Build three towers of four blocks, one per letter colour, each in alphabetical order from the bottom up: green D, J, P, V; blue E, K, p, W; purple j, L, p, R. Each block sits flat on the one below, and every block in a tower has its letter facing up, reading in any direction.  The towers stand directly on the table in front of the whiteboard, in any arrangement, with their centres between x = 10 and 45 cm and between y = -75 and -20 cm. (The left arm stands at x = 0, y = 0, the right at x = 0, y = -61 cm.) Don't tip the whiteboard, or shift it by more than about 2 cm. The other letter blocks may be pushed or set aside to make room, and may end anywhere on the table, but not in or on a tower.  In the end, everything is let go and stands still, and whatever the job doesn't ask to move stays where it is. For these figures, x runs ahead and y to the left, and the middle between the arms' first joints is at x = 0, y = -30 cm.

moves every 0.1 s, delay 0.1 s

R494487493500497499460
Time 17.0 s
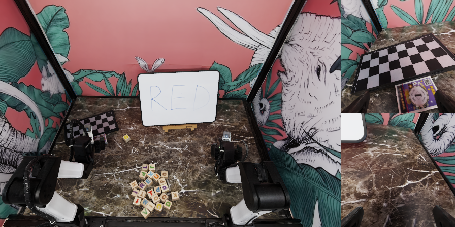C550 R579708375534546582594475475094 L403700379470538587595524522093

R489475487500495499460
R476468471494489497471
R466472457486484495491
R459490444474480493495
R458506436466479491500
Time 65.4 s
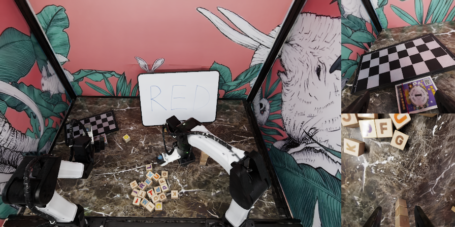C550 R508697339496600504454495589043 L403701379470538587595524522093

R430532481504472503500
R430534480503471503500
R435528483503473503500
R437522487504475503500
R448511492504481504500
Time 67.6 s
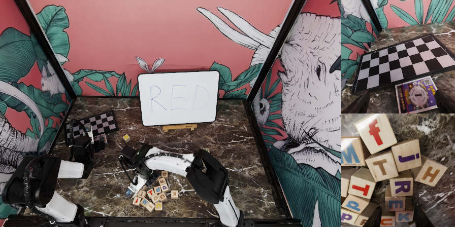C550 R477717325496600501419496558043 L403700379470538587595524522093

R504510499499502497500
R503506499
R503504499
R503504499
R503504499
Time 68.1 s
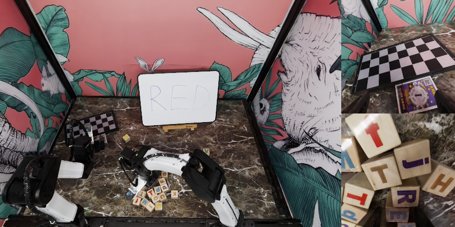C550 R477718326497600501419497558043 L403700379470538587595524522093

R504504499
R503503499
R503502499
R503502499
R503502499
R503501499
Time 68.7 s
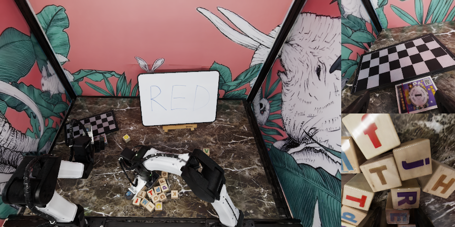C550 R477719325497600501419497559043 L403700379470538587595524522093

R503501499
R503501499
R503501500
R503501500
R503501499
R502501499
R502501499
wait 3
R501501500500500499460
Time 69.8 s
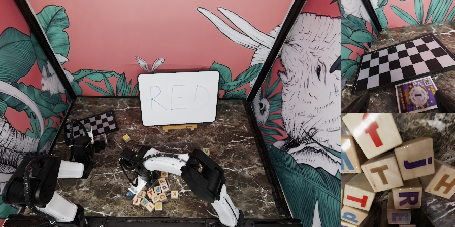C550 R478719325498600501420498559043 L403700379470538587595524522093

R501501500500500499460
R501501500499500499472
R501501500499500500472
R500500500500500500472
R500481500501500502490
R499462501502500504490
R501446501502501504490
R500430503503502506490
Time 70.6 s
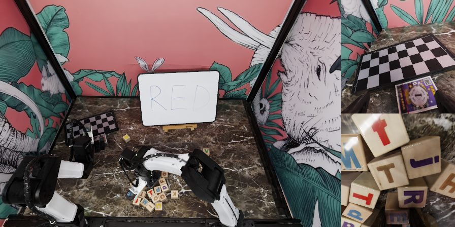C550 R480716324501600499420501559029 L403700379470538587595524522093

R509436505504509508490
R523451505504517508490
R545473504502527506490
R558487507501535504490
R561494510502540505490
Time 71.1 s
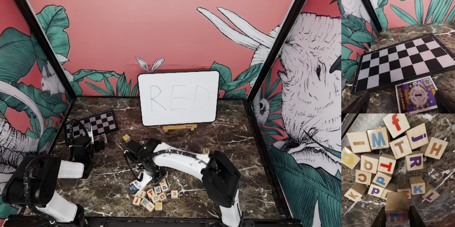C550 R492703324499600501433499574029 L403700379470538587595524522093

R555496513504542507490
R553499514505543508490
R552502515506543507490
R547505515506540507490
R543506514506537506490
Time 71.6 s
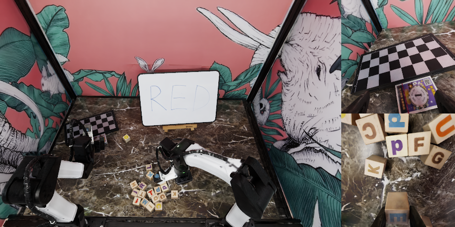C550 R520707327501600500480500598029 L403700379470538587595524522093

R529511514506528506490
R519515514506521505490
R506521512505512504490
R499525511503507503490
R494520511504504503490
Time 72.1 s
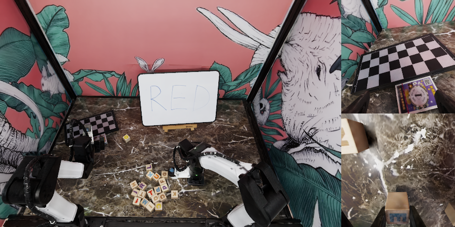C550 R531716327503600498506501600029 L403700379470538587595524522093

R493514512505502504490
R493504512506502505490
R494502511506502505490
R493502511506502505490
R494502511506502504490
R493502511505502504490
R493502511505502504490
R493502511505502504490
R493502511505502504490
R494502512505502504490
R494502511505502504490
R493502511505502504490
R493502511505502504490
R494502511505502504490
R494502511505502504531
R493502511505502504531
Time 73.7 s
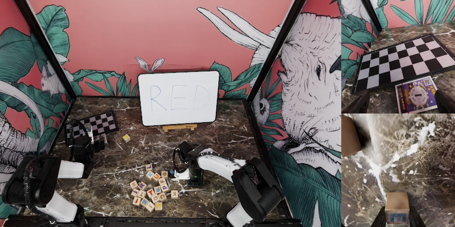C550 R531719327504600497507502600032 L403700379470538587595524522093

R494502511505502504526
R495498509504501504500
R497497506503501503500
R498497503
R498481501503500502500
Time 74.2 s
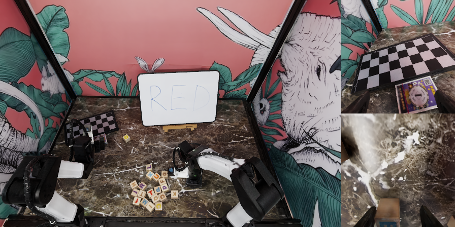C550 R529720330500600502508498600058 L403700379470538587595524522093

R498465501504500503500
R494458501503501503500
R489457502501502501500
R473479501496508498500
R460499498493513495500
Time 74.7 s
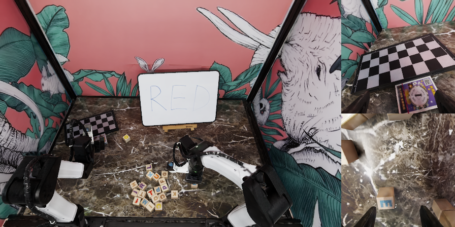C550 R526708333496600507512493599058 L403700379470538587595524522093

R443509500494518497500
R434507504498524500500
R427499510502527505500
R422496513504529507500
R428496513503528507500
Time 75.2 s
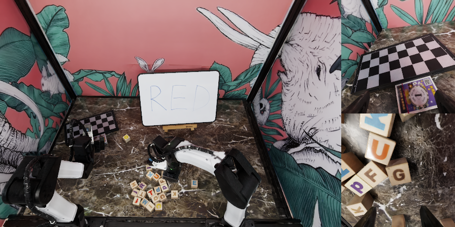C550 R501711335498600505533496594058 L403700379470538587595524522093

R435497511502526506500
R451494508501521505500
R463492505500516504500
R480493501499510502500
R490496499499506500500
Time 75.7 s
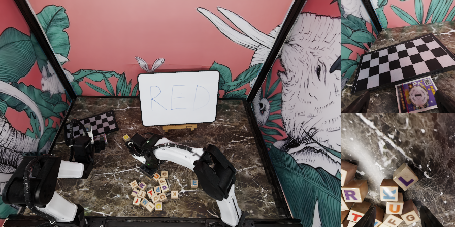C550 R481709339492599509555497584058 L403700379470538587595524522093

R496500497499503499500
R496501497
R495501498
R495501498
R496500499
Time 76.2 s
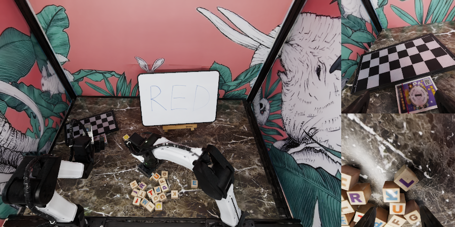C550 R481709339493599508557497582058 L403700379470538587595524522093

R498499500
hold
hold
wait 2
R501510499499499497500
R501520498497499495500
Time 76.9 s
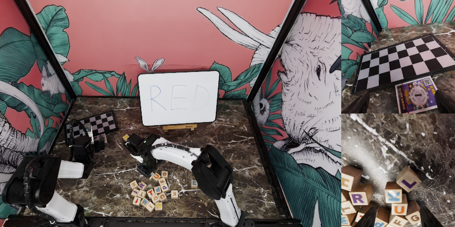C550 R480710338494600507557497582058 L403700379470538587595524522093

R503525497496499494500
R504524496496499494500
R504517497497499496500
R503512497498499497500
R502507498
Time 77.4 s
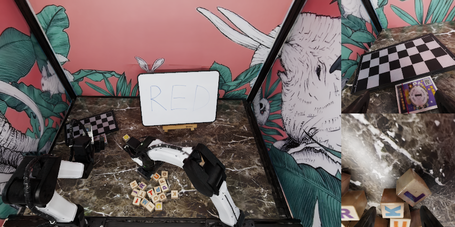C550 R482718338500600503557497582058 L403700379470538587595524522093

R502505498
R502503499
R501502499
R501502499
R501502499
R501502499
R501502499
R501502499
R501502499
R501501499
R501501499
hold
R501501499500500499460
R501501499500500499460
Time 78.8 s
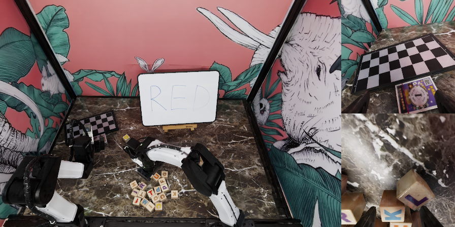C550 R482719337501600503556497583035 L403700379470538587595524522093

R501501500500500500460
R502501499499500500472
R502501499499500500472
R502501500499500499472
R501481500501500501490
R500461501502500503490
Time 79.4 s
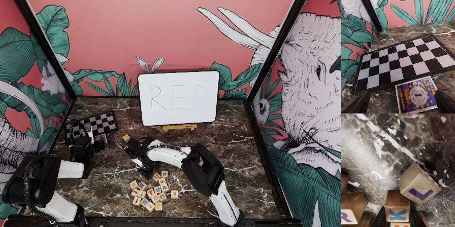C550 R482719337501600503556497583029 L403700379470538587595524522093

R503444501502500503490
R503428501503499505490
R517434500505494507490
R533449497505490506490
R558469492504483503490
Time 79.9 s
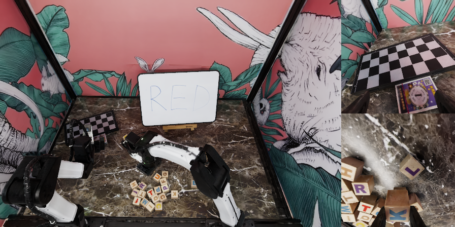C550 R487702335498600505550497586029 L403700379470538587595524522093

R572482493503479501490
R576489494504475501490
R572490496505473503490
R563491498505472503490
R557493499505473502490
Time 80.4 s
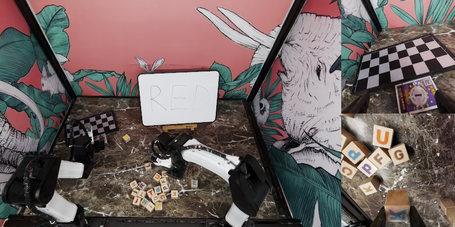C550 R517702330500600503530497595029 L403700379470538587595524522093

R542499500502477500490
R532505499499481498490
R517503500499487499490
R508500501500492500490
R502496502502496501490
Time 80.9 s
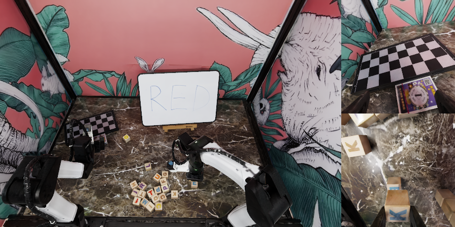C550 R529704329501600500510500600029 L403700379470538587595524522093

R501495503502498502490
R501495503
R501495503
R500495502
R500495501
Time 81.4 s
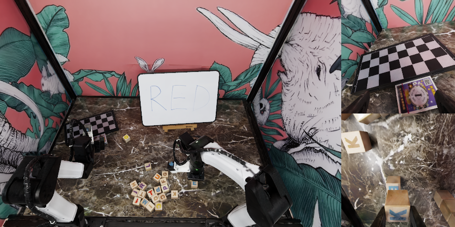C550 R530704329501600501508499600029 L403700379470538587595524522093

R499496501
R500498501
hold
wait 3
R504505494
R510510488
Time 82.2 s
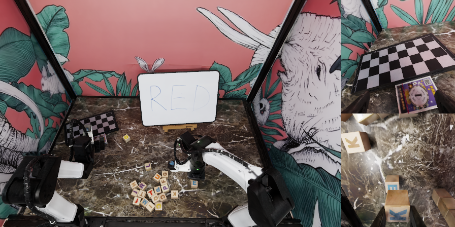C550 R530703330500600502508498600029 L403700379470538587595524522093

R509517488
R505519493
R499517500
R498514503
R497510503
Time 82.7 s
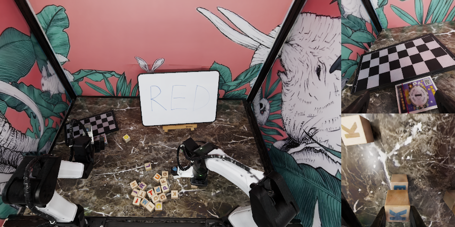C550 R533709326500600502508498600029 L403700379470538587595524522093

R498507502
R499505500
R500505499
R501505498
R501504498
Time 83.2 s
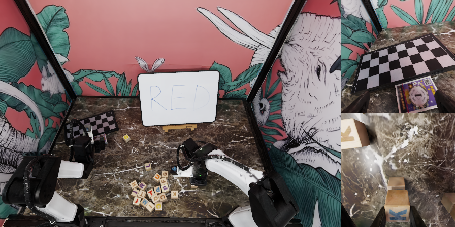C550 R532710327499600503508497600029 L403700379470538587595524522093

R500502499
R500501500
hold
hold
hold
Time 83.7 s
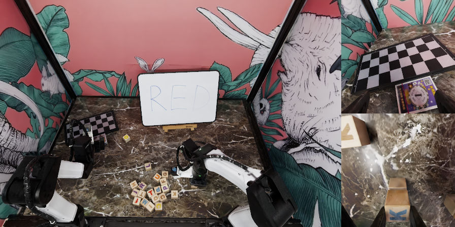C550 R532711327499600502508498600029 L403700379470538587595524522093

R500500500500500500518
R500500500500500499518
R500500500500501499516
hold
hold
hold
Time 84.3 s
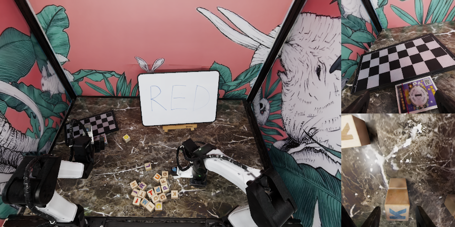C550 R533711326500600502508498600046 L403700379470538587595524522093

R500483500502500501500
R500468501504500502500
R494460499504498502500
R487458498503495502500
R473480488499487498500
R461501480495481495500
